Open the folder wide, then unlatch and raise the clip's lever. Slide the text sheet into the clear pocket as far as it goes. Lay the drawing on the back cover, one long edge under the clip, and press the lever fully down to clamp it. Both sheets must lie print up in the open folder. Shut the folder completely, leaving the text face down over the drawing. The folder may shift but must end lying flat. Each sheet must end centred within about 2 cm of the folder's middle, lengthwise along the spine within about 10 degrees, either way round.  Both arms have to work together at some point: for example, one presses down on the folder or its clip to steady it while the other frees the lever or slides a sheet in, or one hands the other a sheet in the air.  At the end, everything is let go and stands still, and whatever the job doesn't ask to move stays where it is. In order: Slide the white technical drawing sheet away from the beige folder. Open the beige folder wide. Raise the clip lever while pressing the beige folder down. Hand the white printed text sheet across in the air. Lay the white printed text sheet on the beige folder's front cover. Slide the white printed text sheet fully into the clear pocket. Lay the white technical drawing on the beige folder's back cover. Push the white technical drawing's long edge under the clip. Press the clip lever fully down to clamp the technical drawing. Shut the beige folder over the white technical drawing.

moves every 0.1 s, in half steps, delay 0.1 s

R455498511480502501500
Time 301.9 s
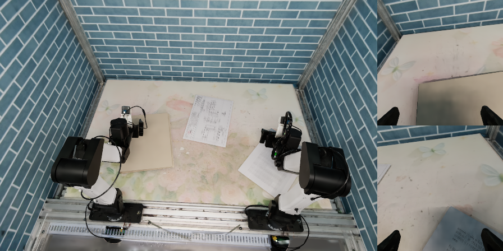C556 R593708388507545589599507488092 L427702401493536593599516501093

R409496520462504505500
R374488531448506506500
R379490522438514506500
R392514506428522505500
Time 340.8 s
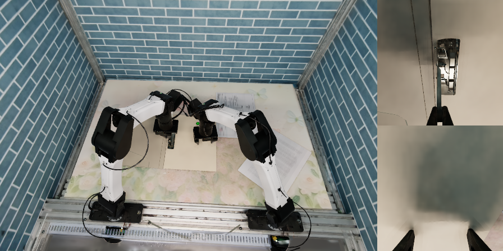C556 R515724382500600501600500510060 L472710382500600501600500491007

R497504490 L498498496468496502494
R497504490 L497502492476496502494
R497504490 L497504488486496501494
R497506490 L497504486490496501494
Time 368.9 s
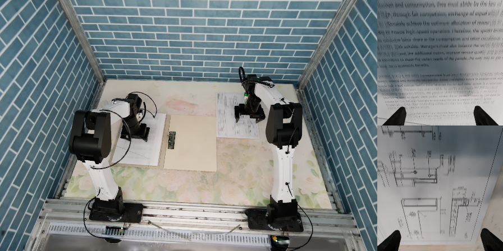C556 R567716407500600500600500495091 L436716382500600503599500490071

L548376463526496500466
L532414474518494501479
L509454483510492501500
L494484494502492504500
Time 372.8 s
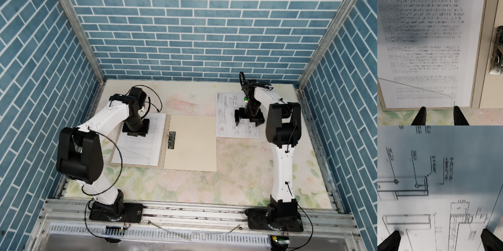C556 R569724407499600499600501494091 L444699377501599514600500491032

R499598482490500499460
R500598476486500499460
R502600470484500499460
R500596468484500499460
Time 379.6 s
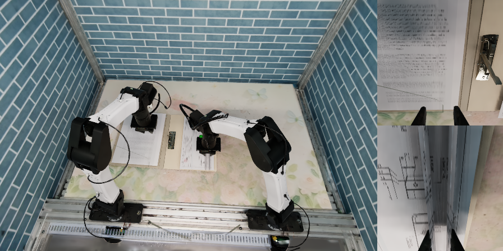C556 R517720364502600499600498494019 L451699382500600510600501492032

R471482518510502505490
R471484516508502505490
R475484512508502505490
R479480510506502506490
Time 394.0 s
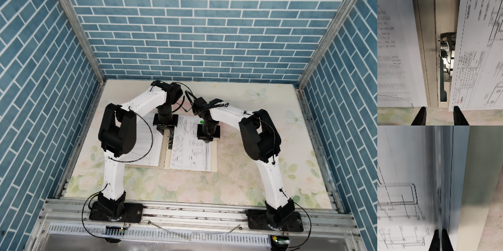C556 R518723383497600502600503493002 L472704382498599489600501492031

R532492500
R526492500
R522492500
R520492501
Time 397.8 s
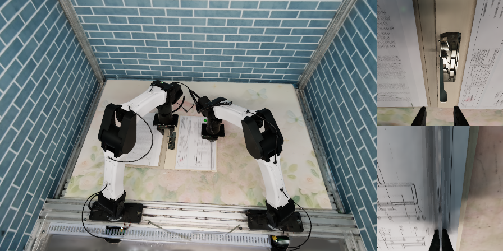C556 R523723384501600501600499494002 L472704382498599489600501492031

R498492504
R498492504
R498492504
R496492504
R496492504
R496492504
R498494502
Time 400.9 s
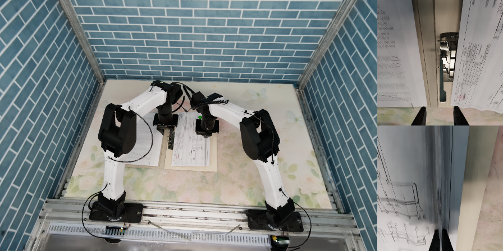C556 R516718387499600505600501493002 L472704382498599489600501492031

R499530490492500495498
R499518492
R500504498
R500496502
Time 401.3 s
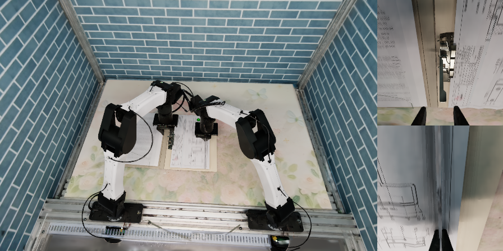C556 R516722385501600501600499493002 L472704382498599489600501492031

hold
hold
hold
hold
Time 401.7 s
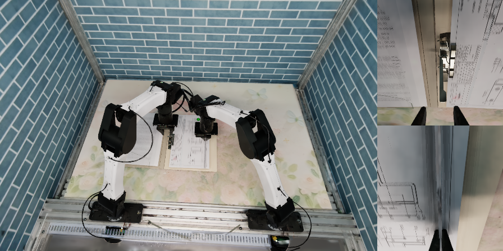C556 R516722385501600501600499493002 L472704382498599489600501492031

hold
R502500500500500500521
R502498500500500500521
R502496498500500500539
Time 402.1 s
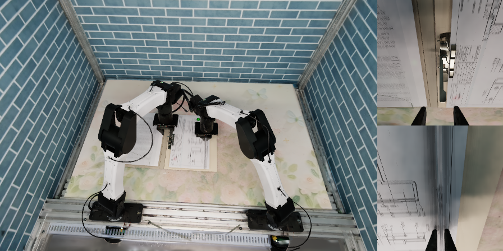C556 R516722385501600501600499493022 L472704382498599489600501492031

R502496498500500500524
R502494498500500500535
R504492498502500500524
R508470495502500500513
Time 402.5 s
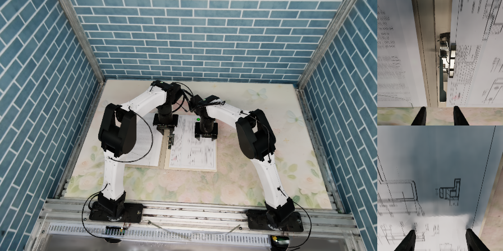C556 R516722385502600501600498493063 L472704382498599489600501492031

R514446493
R527444488502494502482
R537444485504488504482
R549456483504482504470
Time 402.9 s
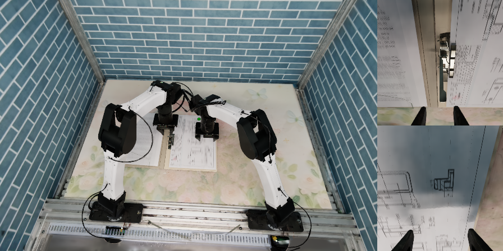C556 R518719383503600499600497494057 L472704382498599489600501492031

R557476478502478504479
R537488487502480504489
R529490490504480506480
R522488494506480506480
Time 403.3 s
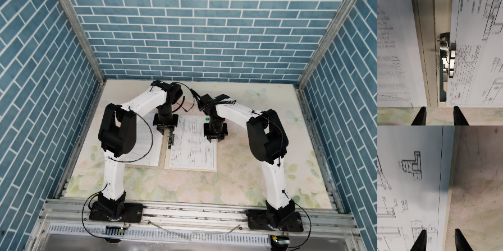C556 R526717380503600498600497501027 L472704382498599489600501492031

R526488492504482506490
R518484499507486508500
R510492501507490508488
R504498500506492506488
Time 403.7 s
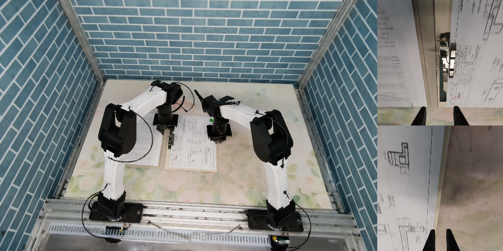C556 R530717379503600498600497507007 L472704382498599489600501492031

R500502500504492506500
R500504502504494506500
R500506502504494506500
R502506500504496504500
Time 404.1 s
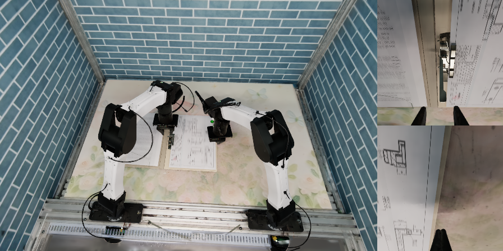C556 R530719378502600499600498509000 L472704382498599489600501492031

R502502500504496504500
R502498502504498504500
R500494502502498504500
R500494500
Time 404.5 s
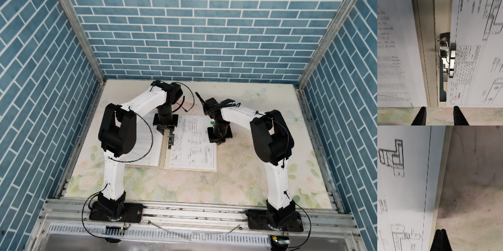C556 R530720378502600499600498509000 L472704382498599489600501492031

R502494500
R502494500
R502494500
R500492500
R496490500
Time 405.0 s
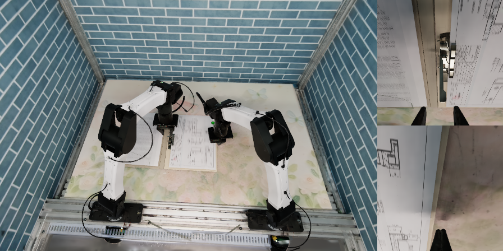C556 R531721378502600499600498510000 L472704382498599489600501492031

R496492500
hold
hold
hold
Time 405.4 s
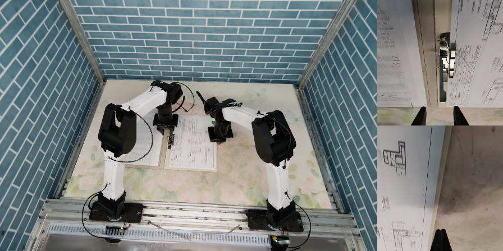C556 R531719379501600500599499510000 L472704382498599489600501492031

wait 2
L504514502496500500500
L508530503492500501500
L508538505494500500500
L508544505
L507530508498500498469
L504520504498500498469
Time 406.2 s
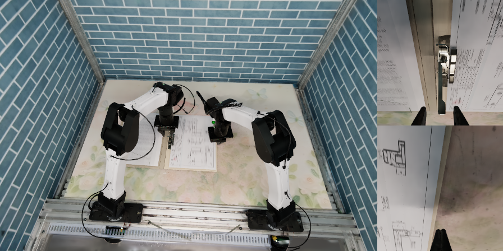C556 R531719378500600500599500510000 L472708383498599487600501492022

L502516502498500500488
L504516500498500500495
L504516500498500500495
L502516500498500500495
L502516500
L502516502
L502518496508500499495
L501522492520500499494
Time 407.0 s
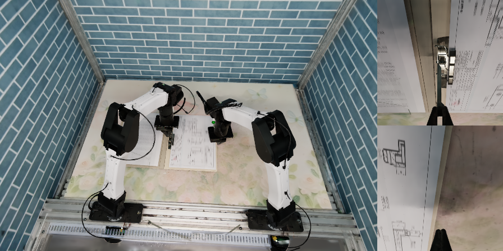C556 R531719378500600500599500510000 L472708383499599487600500492006

L499524488530500498494
L504520496538500499494
L504510506544500499494
L505504512548498499494
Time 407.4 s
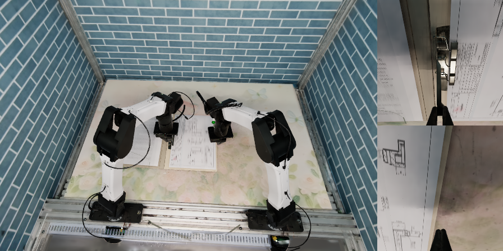C556 R531719378500600500599500510000 L472713378500600497600500492007

L505502514548498497494
L505500514548498497494
L503498514548498497494
L503498514548498497494
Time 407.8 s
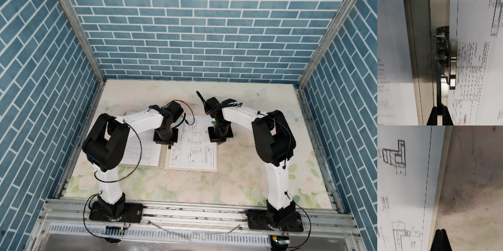C556 R531719378500600500599500510000 L472716376501599517600500492007

L503496514548498497494
L505496514548498497494
L503494512548498497494
L503494512546498497494
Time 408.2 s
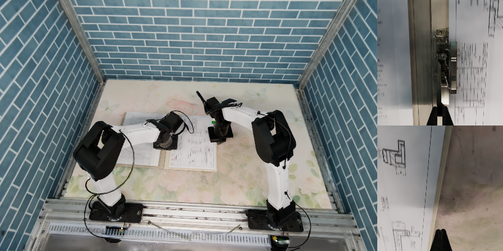C556 R531719378500600500599500510000 L472719375502593536600501492007

L503492510546498497494
L503492510546498497494
L503490510546500497494
L501492510546498497494
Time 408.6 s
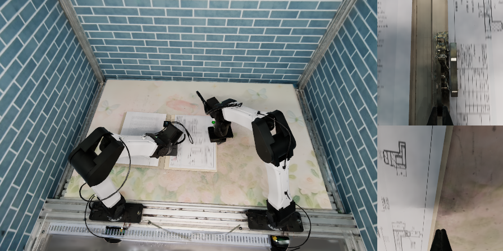C556 R531719378500600500599500510000 L472721374504582557600501491007

L501496510546498497494
L501502510544498497494
L499502508530498500494
L498508506528498500494
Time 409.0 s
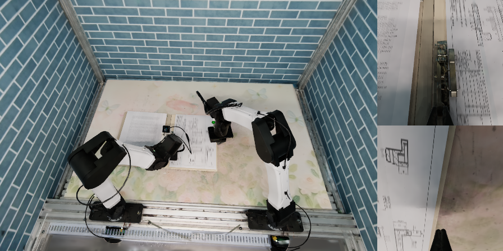C556 R531719378500600500599500510000 L472721375506569572600500492007

L496514502528498500494
L496514498522500500494
L494512496510500503494
L494512494
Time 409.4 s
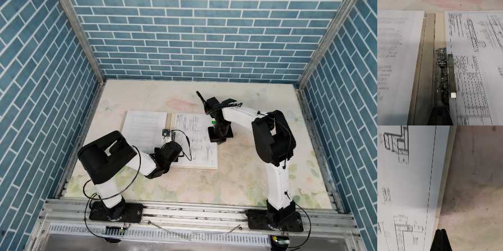C556 R531719378500600500599500510000 L473721376506556582600500493007

L493516490494502504494
L493516488494502504494
L493516488494502504494
L493516488494502504494
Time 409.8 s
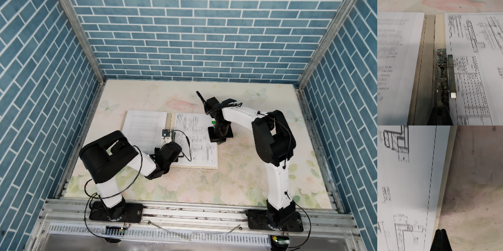C556 R531719378500600500599500510000 L473721377506555583600500493007

L493516488492502507494
L491522489492502507494
L491528487492502507494
L491528487492502507494
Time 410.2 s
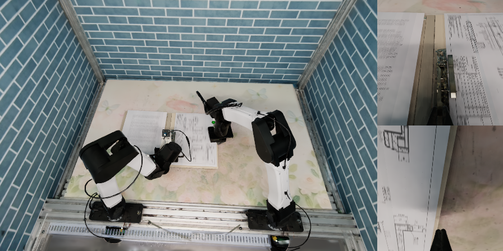C556 R531719378500600500599500510000 L473721377506555583600500493007

L491532483492502505494
L488538479490502507494
L488538479488502507494
L486538479486502507494
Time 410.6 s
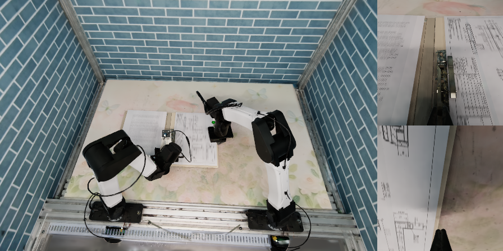C556 R531719378500600500599500510000 L473721378506552585600499494007

L486538477485502509494
L486538477485502509494
L486538477485502509494
L486538477485502509494
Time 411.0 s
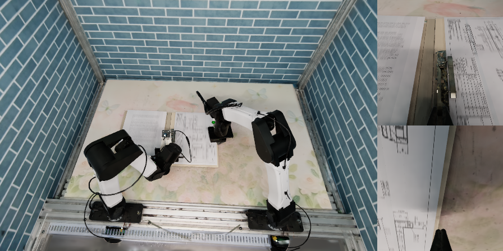C556 R531719378500600500599500510000 L473721378506551586600499494007

L486538475483504509494
L486538475483504509494
L486538475483504509494
L493522488492502505494
L500506500500500500494
L500506500500500500520
L500506498498500500520
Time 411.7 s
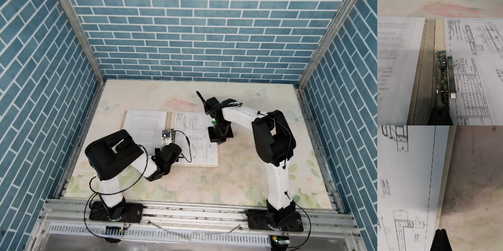C556 R531719378500600500599500510000 L473721378506551586600499494008

L500506498498500500516
L502496502
L502496502
L502496502
L502460498
L502426494
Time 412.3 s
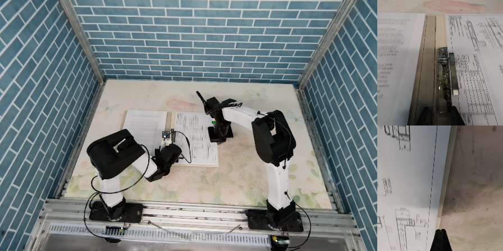C556 R531719378500600500599500510000 L473723377505552585600500494025

L488406497496502494500
L478400504493502488500
L453432513483506485500
L433462517473508482500
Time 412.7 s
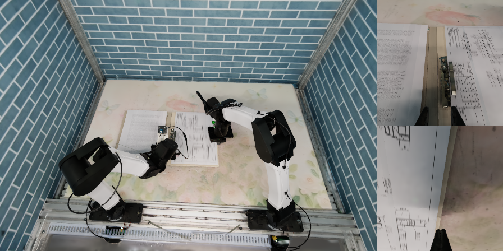C556 R531719378500600500599500510000 L470711376509554584600495493025

L443480514473512484500
L450486507473520482500
L453484509472524478500
L461474513478524477500
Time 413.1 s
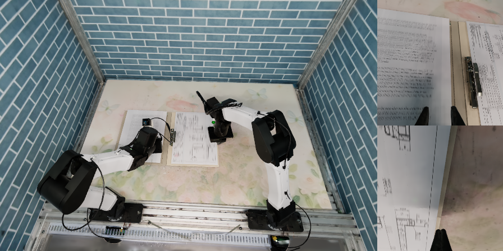C556 R531719378500600500599500510000 L456711378512567573599486496025

L461462521482524473500
L461458523482528473500
L466456524486526475500
L459462523484526475500
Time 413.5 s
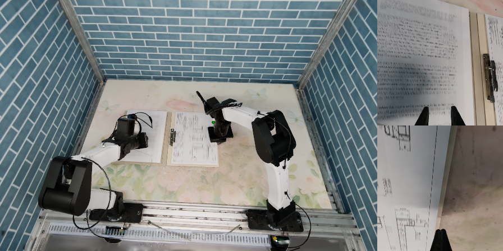C556 R531719378500600500599500510000 L443710381522576561596474498026

L457470517480530473500
L459472515482528477500
L451470515482526477500
L451470511482528475500
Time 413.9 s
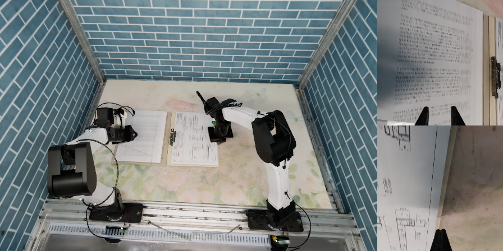C556 R531719378500600500599500510000 L432709384534581548592462498026

L457470511484526475500
L447474510482524475500
L448476504478526473500
L456478503480522475500
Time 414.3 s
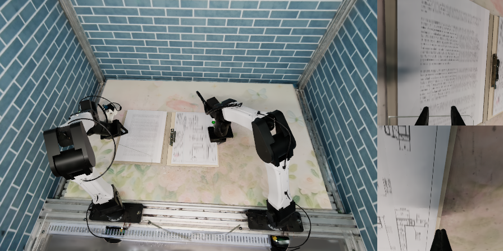C556 R531719378500600500599500510000 L421709387547581535587451498026

L462492497487518481500
L475500488493516484500
L477504492497512488500
L480506499501510492500
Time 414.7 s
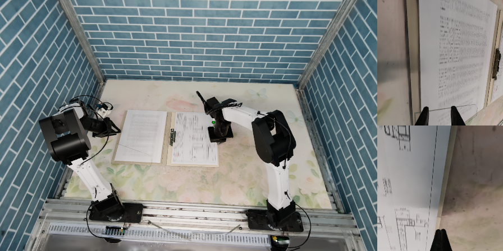C556 R531719378500600500599500510000 L413711388555580524583444498026

L482502503506506496500
L486500507508506497500
L489498509508504497500
L489498511508504497500
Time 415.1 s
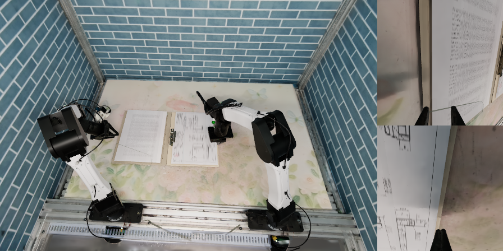C556 R531719378500600500599500510000 L410715387557580521582443497026

L487498513508502497500
L487498515508502497500
L485498517510502499500
L487492517510502499500
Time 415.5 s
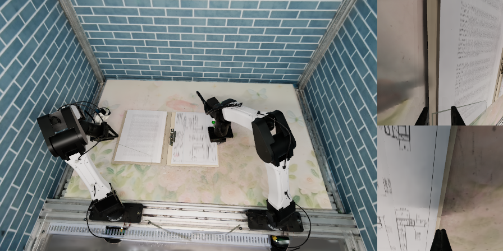C556 R531719378500600500599500510000 L409717386557579520581442498026

L491488517510502499500
L493484517510502499500
L493484517510502499500
L495484516510502499500
L495484516510502499500
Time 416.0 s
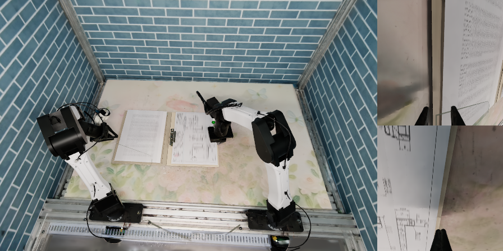C556 R531719378500600500599500510000 L408718387557579520581442497026

L497486512508502499500
L499490508
L500494502
L500496500
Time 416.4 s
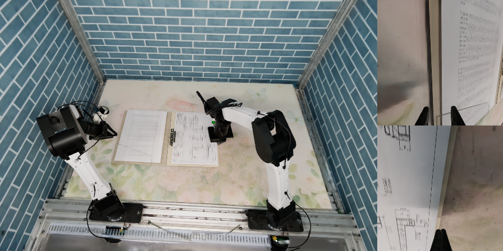C556 R531719378500600500599500510000 L407717389558578523581442494026

hold
hold
R502504504 L504502500
R505506510500498500500 L506508500
R505508512 L508510499498498500500
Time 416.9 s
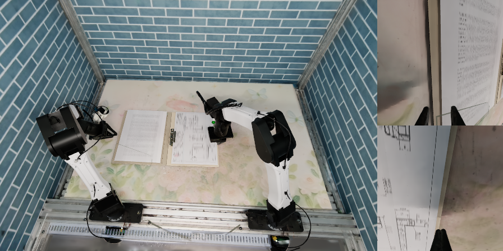C556 R531719378501600500599499510000 L407717389558578523581442493026

R505508516 L510516499
R505506520 L512522497498496498500
R502502522 L512524493496496498500
R502502526506496504500 L511524491496496498500
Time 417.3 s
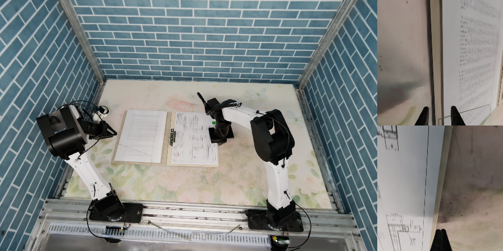C556 R532722379502600498599499510000 L407717389557578525582443493026

R500502528506496504500 L512520493
R500502528506496504500 L512520493
R500504528504496502500 L510518493
R500504528504496502500 L510520493
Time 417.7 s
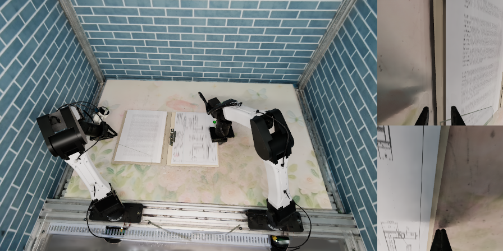C556 R533723380501600498599499511000 L407719390557578526582443494026

R500502528506498502500 L511520491494498496500
R500498522506498502500 L511524489494498496500
R499496518506498504500 L509526489494498496500
R497494516504498504500 L509526489494498496500
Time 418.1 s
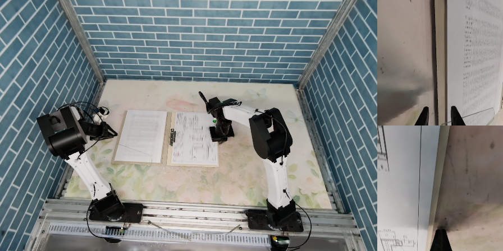C556 R533724382501600499599499512000 L407719390557578526582443494026

R497494516 L509526489494498498500
R497494514 L509526489494498498500
R497496512 L507526489494498498500
R498498506 L505528490494498498500
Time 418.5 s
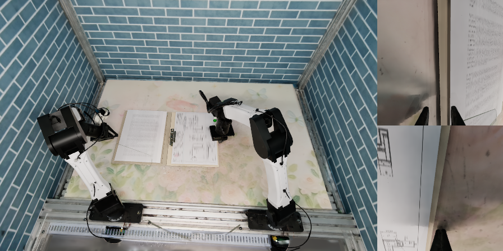C556 R533723383501600500599499513000 L407721390557578526582443494026

R498500504 L505528490494498496500
L507524489494498498500
L509520489494500498500
L509518489
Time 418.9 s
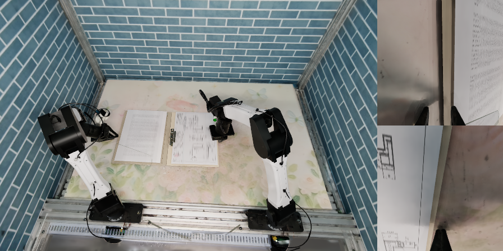C556 R533723384500600500599500513000 L407722390557578526582443494026

L507518487494500498500
L507518487494498498500
L500500500500500500500
L500500500
L498498500
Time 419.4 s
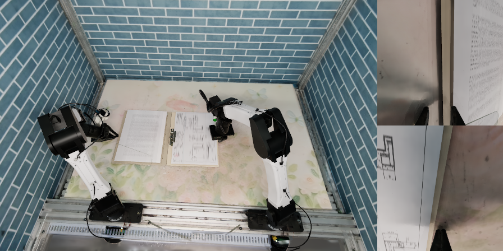C556 R533723384500600500599500513000 L407722390558577527581442494026

hold
R502506500 L508498499
R502512498 L518496499496500502500
R502512498 L516496499
R504512494 L520496497
R505510492 L520496495
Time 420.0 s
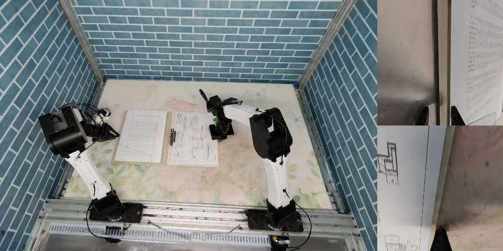C556 R533724385499600502599500513000 L409722390558577526580441494026

R505510490 L520494495496502504500
R505510490 L522494494494502504500
R505510488 L520494495494502506500
R505508490 L518492493494500506500
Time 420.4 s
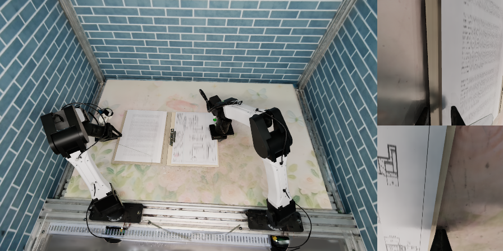C556 R533724385499600502599500513000 L412722390559576525580440494026

R503506492 L512492493495500508500
R502504494 L508492493497500508500
R502504494 L508492493496502506500
R502504494 L508492493496502506500
